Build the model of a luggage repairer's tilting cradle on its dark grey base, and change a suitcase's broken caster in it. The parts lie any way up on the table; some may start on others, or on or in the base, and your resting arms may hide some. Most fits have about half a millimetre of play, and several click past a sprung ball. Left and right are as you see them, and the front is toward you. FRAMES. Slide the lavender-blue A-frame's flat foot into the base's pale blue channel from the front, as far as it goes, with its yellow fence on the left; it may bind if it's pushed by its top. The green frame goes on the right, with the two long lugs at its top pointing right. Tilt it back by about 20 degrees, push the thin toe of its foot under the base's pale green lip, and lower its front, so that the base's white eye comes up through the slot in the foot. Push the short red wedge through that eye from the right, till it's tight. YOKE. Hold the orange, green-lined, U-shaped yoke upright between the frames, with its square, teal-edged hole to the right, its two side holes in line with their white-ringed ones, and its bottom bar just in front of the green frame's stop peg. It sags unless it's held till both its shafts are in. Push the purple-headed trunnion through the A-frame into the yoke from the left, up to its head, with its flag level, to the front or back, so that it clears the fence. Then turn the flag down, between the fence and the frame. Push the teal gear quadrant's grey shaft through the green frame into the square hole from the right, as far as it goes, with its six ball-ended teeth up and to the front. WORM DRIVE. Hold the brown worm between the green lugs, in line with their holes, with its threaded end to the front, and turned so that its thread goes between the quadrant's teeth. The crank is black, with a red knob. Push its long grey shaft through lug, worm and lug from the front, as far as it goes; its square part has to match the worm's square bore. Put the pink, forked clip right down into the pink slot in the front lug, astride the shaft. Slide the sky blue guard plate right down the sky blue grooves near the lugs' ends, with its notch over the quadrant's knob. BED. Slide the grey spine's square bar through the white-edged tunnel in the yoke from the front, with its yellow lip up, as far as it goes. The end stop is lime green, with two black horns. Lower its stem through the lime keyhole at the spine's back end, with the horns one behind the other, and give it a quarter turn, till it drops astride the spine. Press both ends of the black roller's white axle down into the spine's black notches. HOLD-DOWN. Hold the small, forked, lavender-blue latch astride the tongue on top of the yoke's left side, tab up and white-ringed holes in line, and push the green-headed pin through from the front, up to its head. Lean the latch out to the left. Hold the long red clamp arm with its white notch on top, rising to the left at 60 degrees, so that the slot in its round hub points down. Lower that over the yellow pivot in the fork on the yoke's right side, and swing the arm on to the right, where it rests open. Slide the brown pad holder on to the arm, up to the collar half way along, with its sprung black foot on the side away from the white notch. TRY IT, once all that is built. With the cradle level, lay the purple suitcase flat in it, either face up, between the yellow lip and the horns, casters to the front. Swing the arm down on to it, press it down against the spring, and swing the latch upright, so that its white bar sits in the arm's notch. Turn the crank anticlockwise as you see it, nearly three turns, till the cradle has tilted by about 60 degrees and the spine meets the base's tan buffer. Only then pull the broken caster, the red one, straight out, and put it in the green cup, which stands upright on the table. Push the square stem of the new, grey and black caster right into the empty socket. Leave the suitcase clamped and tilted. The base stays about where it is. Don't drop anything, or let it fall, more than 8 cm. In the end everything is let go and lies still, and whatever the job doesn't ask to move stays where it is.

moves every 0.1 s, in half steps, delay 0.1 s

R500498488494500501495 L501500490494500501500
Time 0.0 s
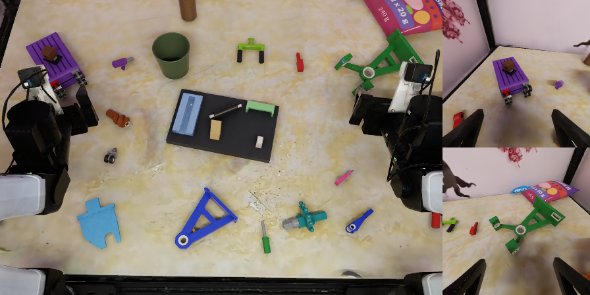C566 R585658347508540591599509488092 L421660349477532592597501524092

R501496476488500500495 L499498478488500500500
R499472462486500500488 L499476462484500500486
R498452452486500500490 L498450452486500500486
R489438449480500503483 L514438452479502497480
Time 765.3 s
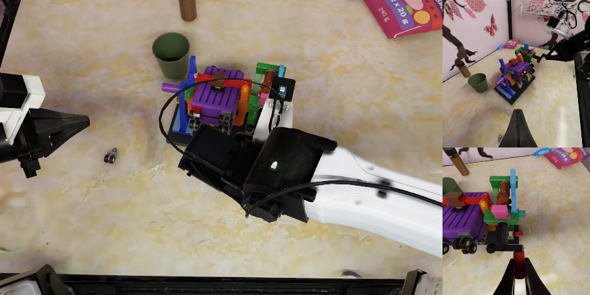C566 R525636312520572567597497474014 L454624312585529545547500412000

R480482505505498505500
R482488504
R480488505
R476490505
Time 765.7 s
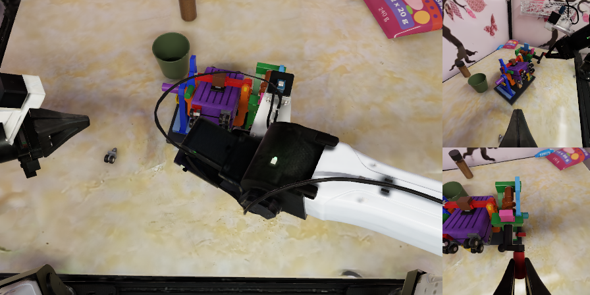C566 R523634313519572567597499474014 L454624312585529545547500412000

R478492505
R480496505
R480498505
R478498505
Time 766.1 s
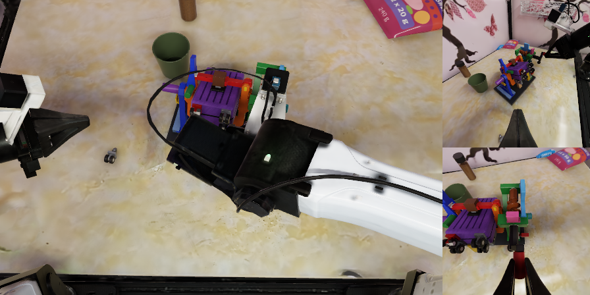C566 R521632313518572567597500474014 L454624312585529545547500412000

R476500505
R472504506
R476504505
R476508505
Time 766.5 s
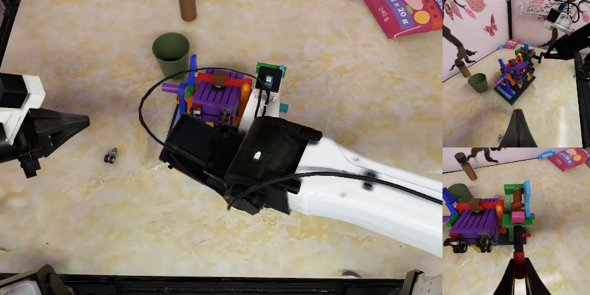C566 R519632314518571568597500474014 L454624312585529545547500412000

R478510505
R478510505
R478514505
R478516505
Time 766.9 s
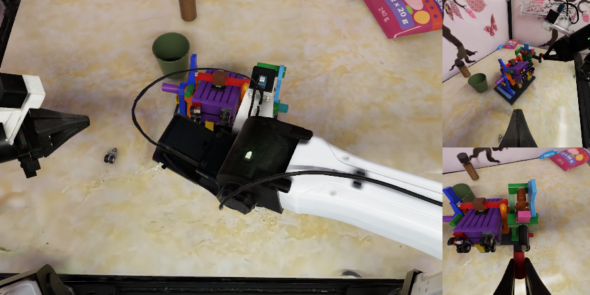C566 R517633314518571568597500474014 L454624312585529545547500412000

R482514504
R486516504
R486518504
R488518502
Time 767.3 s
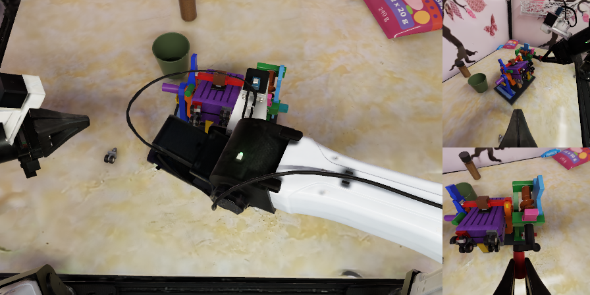C566 R515634314517571568597501474014 L454624312585529545547500412000

R490520501500498498500
R492522501
R494520501
R496524501
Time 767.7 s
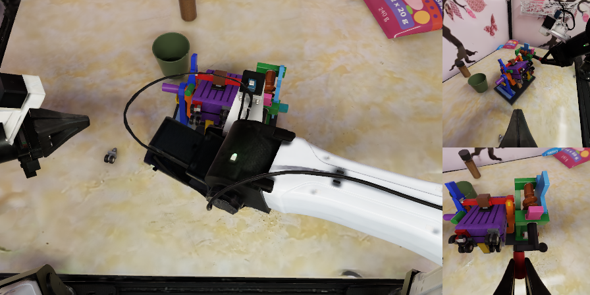C566 R514636315518571568597501474014 L454624312585529545547500412000

R498528500499498496500
R500528500
R500526498
R502522498
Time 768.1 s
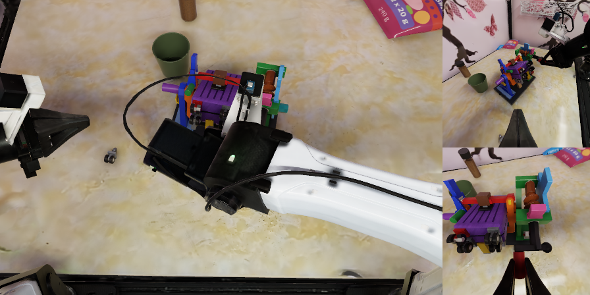C566 R514637315517571568597501474014 L454624312585529545547500412000

R502520498
R502520498
R502520498
R502516498
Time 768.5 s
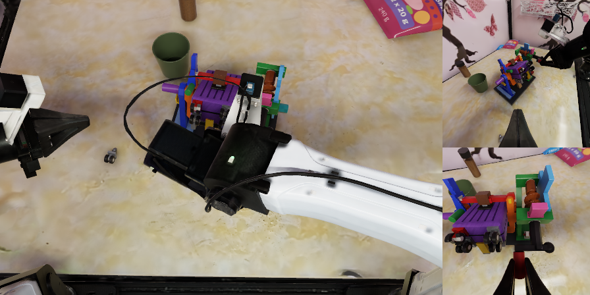C566 R514638315517571568597501474014 L454624312585529545547500412000

R502510498
R502502498
hold
hold
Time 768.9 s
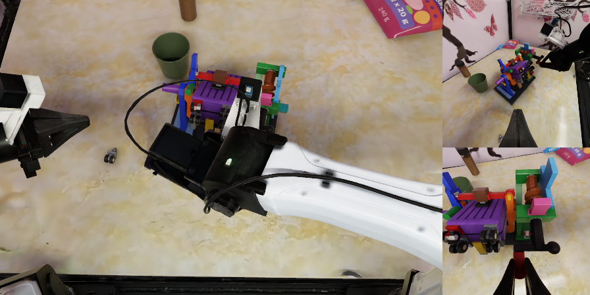C566 R514640315518571568597500474014 L454624312585529545547500412000

hold
R504504501
R506510503
R504510503
R506508503
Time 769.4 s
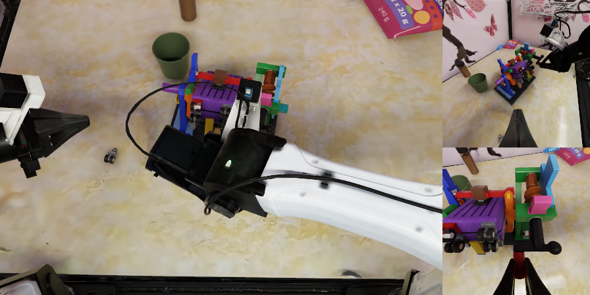C566 R514641315519571568597499475014 L454624312585529545547500412000

R506508503
R506506503
R506502503
R504502503501500506500
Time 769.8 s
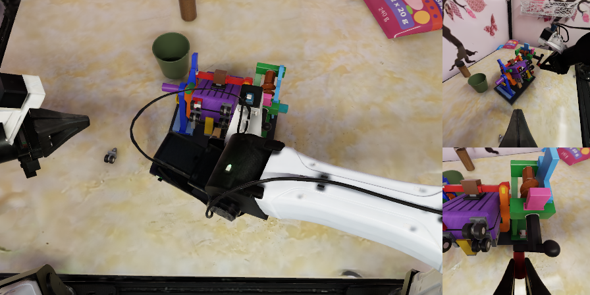C566 R516643314521571568597496475014 L454624312585529545547500412000

R502500504501500508500
R504500503501500508500
R506502503501500506500
R506502503501500506500
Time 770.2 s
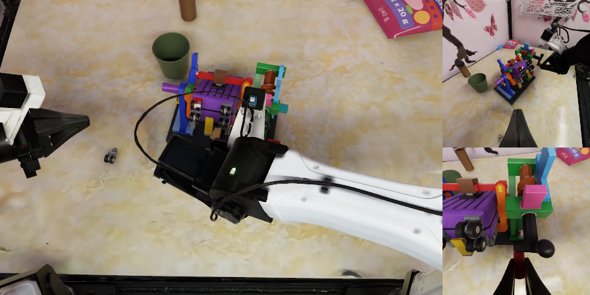C566 R517644314520570568597497475014 L454624312585529545547500412000

R510502501
R514504500
R514504500
R516502500
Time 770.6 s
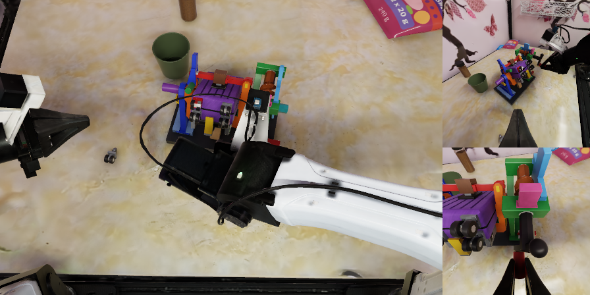C566 R518645314519569569597499475014 L454624312585529545547500412000

R522502497
R522502497
R526500497
R530498496494502499500
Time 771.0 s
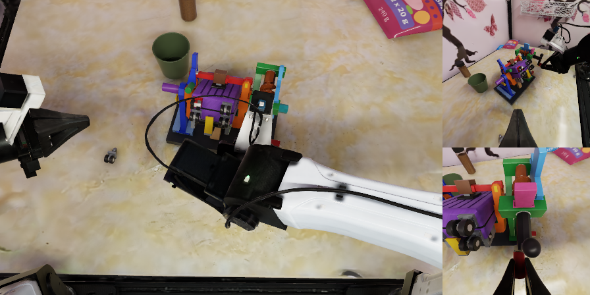C566 R519645314517569570597501475014 L454624312585529545547500412000

R530498496494502497500
R530494496494502497500
R530492496
R530492496
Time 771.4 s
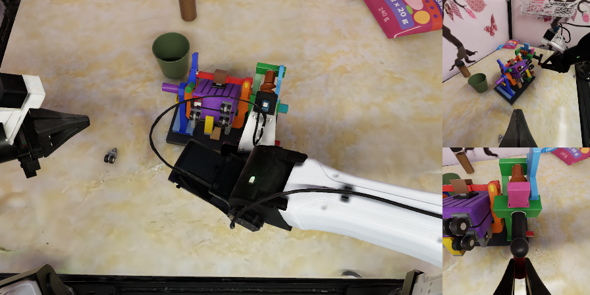C566 R520645313518569570597500475014 L454624312585529545547500412000

R530486496
R530484496
R526484497
R528480496
